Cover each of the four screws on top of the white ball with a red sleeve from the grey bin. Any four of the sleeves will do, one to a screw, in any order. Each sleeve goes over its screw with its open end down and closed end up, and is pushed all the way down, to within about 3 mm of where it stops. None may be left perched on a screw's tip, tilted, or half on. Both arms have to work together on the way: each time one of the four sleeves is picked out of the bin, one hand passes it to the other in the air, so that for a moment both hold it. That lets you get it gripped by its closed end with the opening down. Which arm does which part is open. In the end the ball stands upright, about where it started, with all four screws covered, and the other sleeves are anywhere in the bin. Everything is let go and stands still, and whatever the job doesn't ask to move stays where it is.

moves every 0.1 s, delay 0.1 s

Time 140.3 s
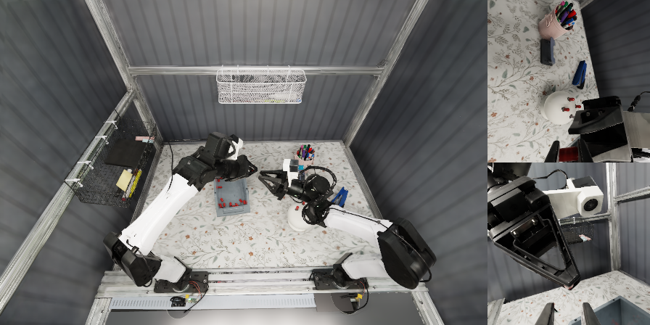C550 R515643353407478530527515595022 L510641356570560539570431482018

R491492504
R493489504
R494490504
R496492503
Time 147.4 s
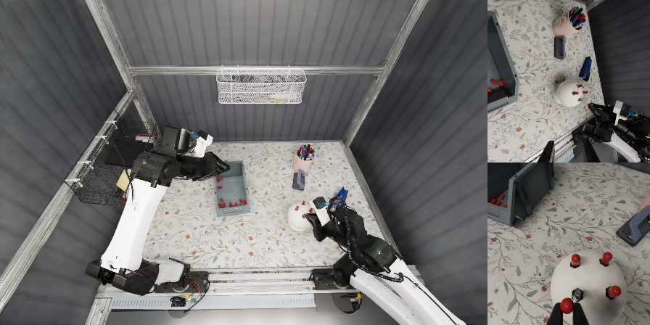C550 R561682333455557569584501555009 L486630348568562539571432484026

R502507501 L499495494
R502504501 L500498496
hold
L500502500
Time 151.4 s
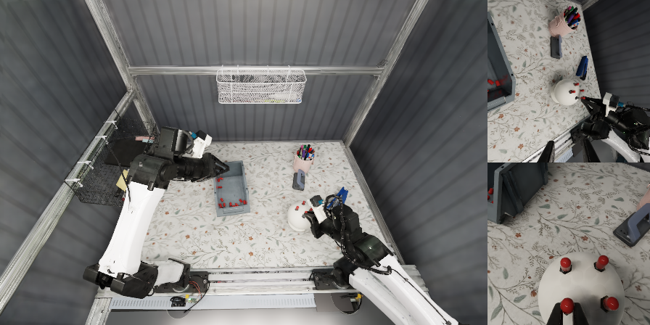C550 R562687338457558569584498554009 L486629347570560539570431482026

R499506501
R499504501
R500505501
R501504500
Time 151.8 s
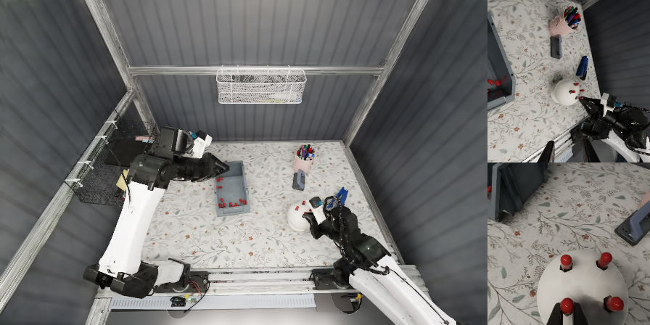C550 R562689338456557569584498554009 L486629347570560539570431482026

R502503500
R502503499
R501503499
R501504499
R501503499
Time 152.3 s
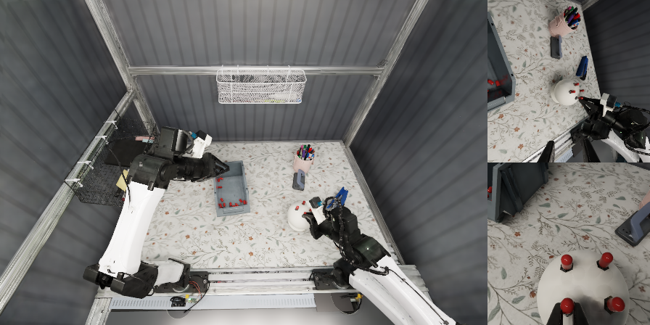C550 R562689338456557569584498555009 L486629347570560539570431482026

R501501500
hold
hold
R501501500499501499514
R501500500499501499508
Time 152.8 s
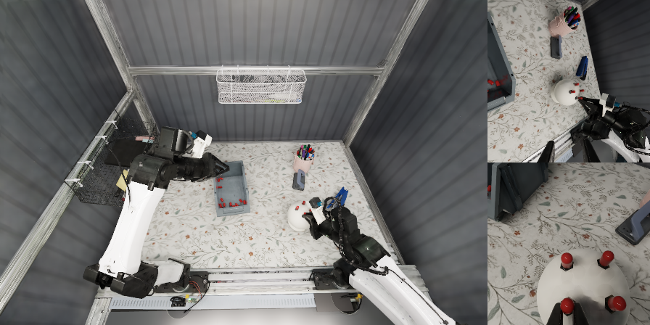C550 R562690338456557569584498555011 L486629347570560539570431482026

hold
hold
R499498500
R499497500
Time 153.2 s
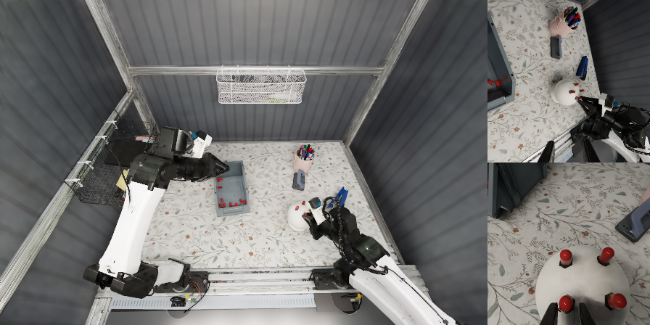C550 R562691338457559569584498554017 L486629347570560539570431482026

R499497501
R500491501
R500485501
R499479502
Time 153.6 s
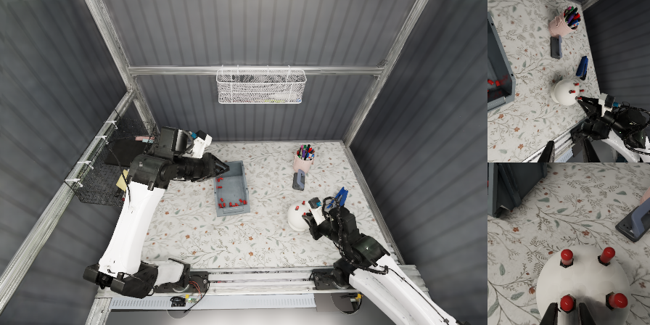C550 R562690338457559569584498554017 L486629347570560539570431482026

R498478503
R497487504
R495495505
R496501503
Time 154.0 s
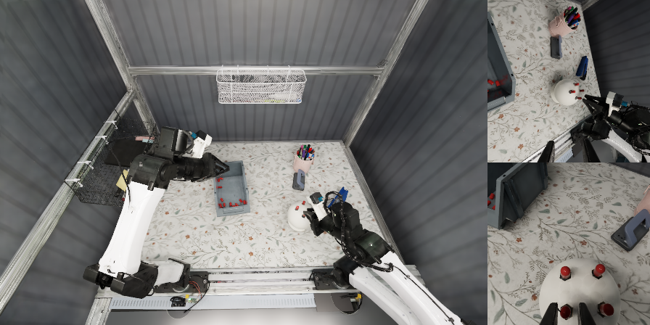C550 R561684339457558569584498554017 L486629347570560539570431482026

R498499503
R499496503
R499495502502500502500
R499495502
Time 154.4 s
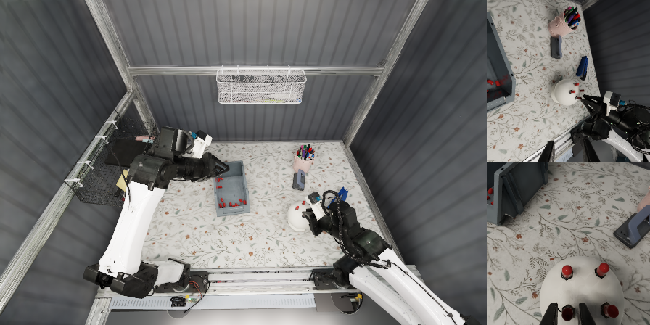C550 R561685339458560568584498554017 L486629347570560539570431482026

R499495502
R498495502
R498495502
R499496501
R500497501
R500498500
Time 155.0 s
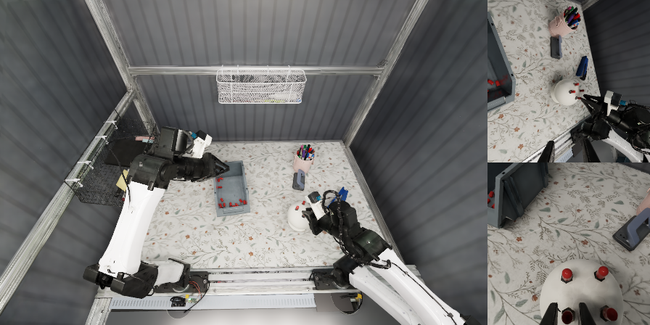C550 R560684339457559569584498554017 L486629347570560539570431482026

hold
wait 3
R500500500500500500495
R500500500500500500495
R500500500500500500493
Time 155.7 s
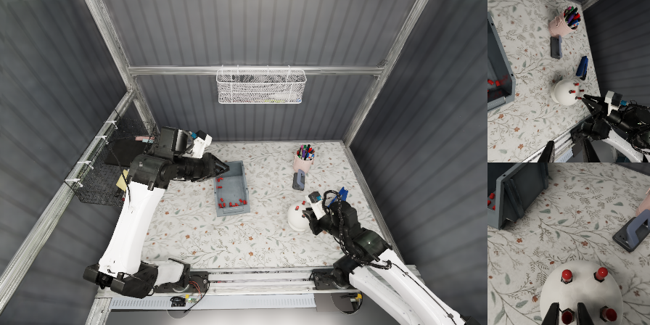C550 R560684339457558569584498554014 L486629347570560539570431482026

R500500500500500500494
R500500500500500500495
R500500500500500500495
hold
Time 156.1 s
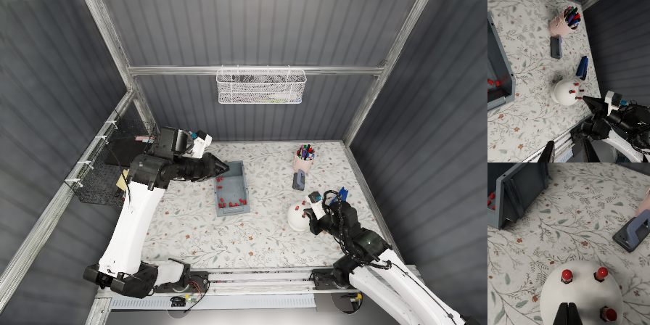C550 R560684339457558569584498554001 L486629347570560539570431482026

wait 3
R500502501500500500506
R500503501
R500507501
R500511501
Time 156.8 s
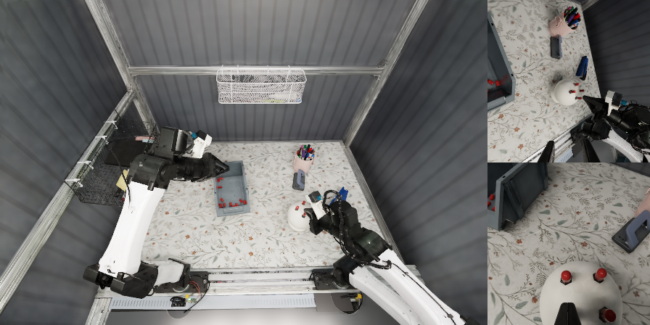C550 R560683340457558569584498554000 L486629347570560539570431482026

R501516499
R502522497
R503524495
R503523495
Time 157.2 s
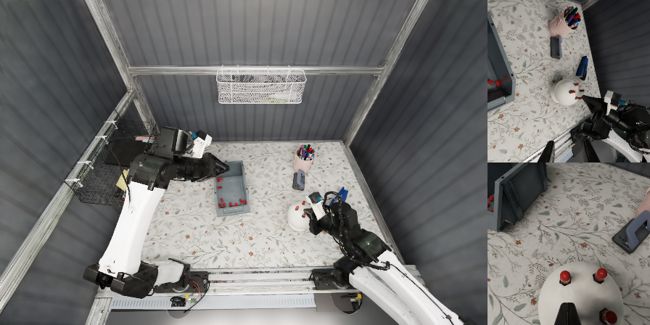C550 R561685340457556570584498554000 L486629347570560539570431482026

R502520496
R502518497498499498500
R501515498498499497500
R501512498498499497500
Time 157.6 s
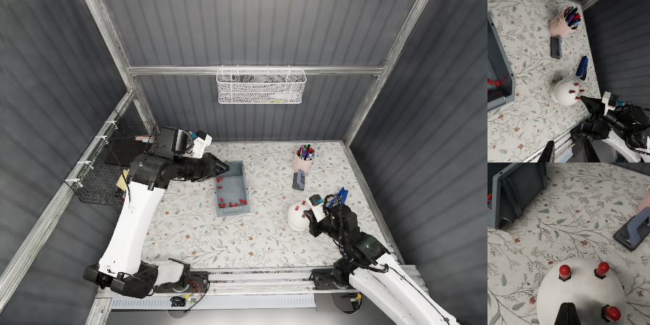C550 R561687340456555571585499553000 L486629347570560539570431482026

R499508499497499497500
R498504500497499497500
R498501501497499497500
R499499502498499497500
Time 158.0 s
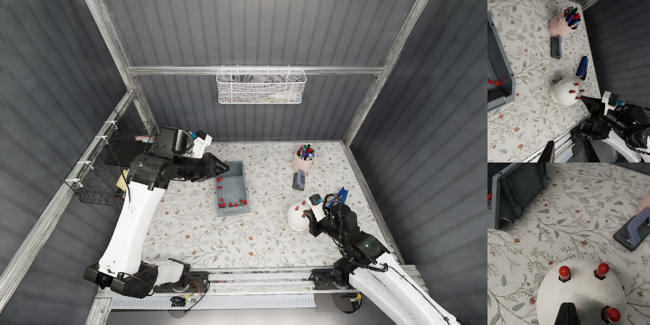C550 R561687340456556570585499553000 L486629347570560539570431482026

R499501500499499497500
R500504499498499497500
R500506498498499497500
R500506498498499497500
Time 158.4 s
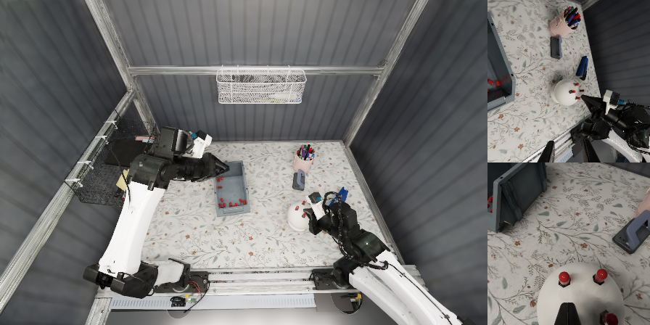C550 R560685341456556570585499553000 L486629347570560539570431482026

R501506498498500497500
R501506498498500497500
R500505498498499498500
R501504499
R501503499
hold
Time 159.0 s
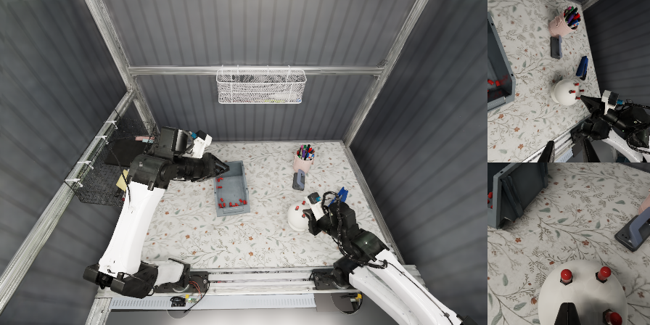C550 R560687340456558569584499554000 L486629347570560539570431482026

hold
hold
hold
R500498500500500500519
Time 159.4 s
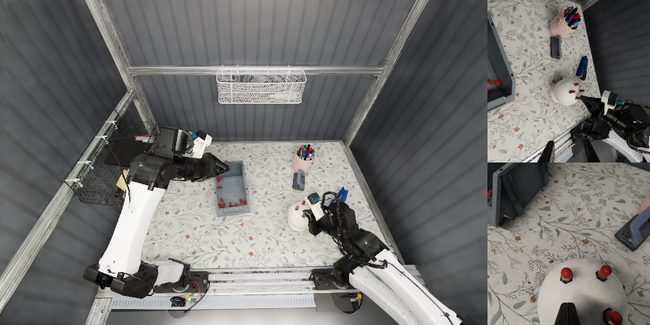C550 R560687340456558569584498554000 L486629347570560539570431482026

R500497500500500500519
R499490497500500500512
R498483495
R495481482
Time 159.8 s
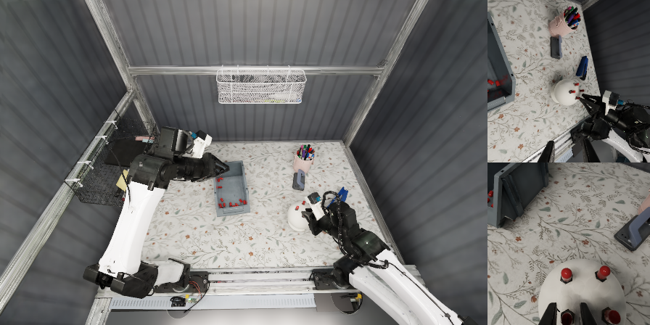C550 R560685340456558569584498555019 L486629347570560539570431482026

R492484470
R495492469499503500500
R502497472498508499500
R507500478498512499500
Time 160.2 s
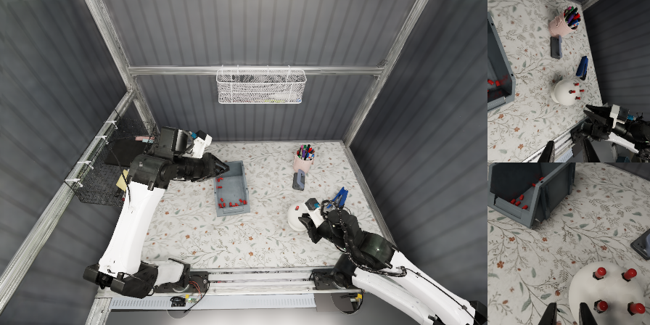C550 R554679329449557565578497563019 L486629347570560539570431482026

R508499481499512500500
R510498487499513500500
R512499493500514500500
R510500497500513500500
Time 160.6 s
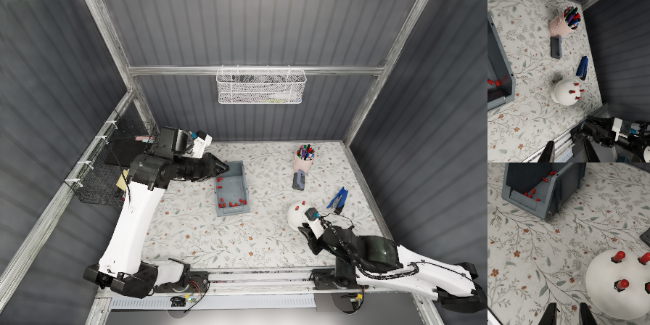C550 R552678320450558564578498563019 L486629347570560539570431482026

R509501498501511500500
R509500500501510501500
R507498499501508501500
R505498498501508501500
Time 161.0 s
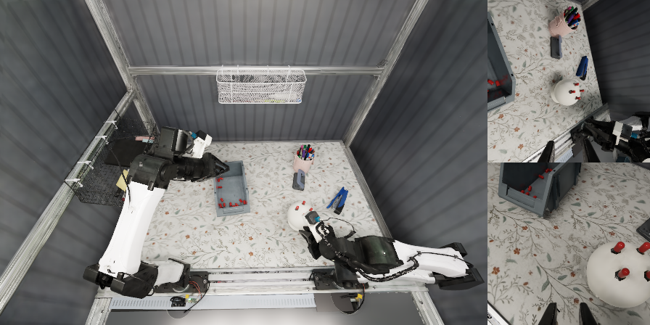C550 R552678318453559566580498560019 L486629347570560539570431482026

R504498497501507501500
R504499498501506500500
R507499502502507501500
R507499505502506501500
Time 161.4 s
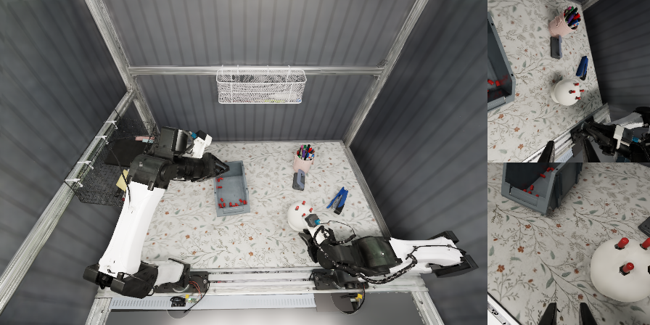C550 R552677315454559566581498559019 L486629347570560539570431482026

R506499505502505501500
R505499505502504500500
R505499504502504500500
R504500504502504500500
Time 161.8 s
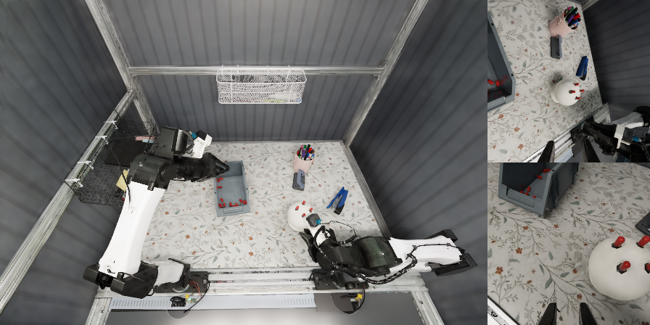C550 R552677316455559567582498557019 L486629347570560539570431482026

R503500503
hold
hold
hold
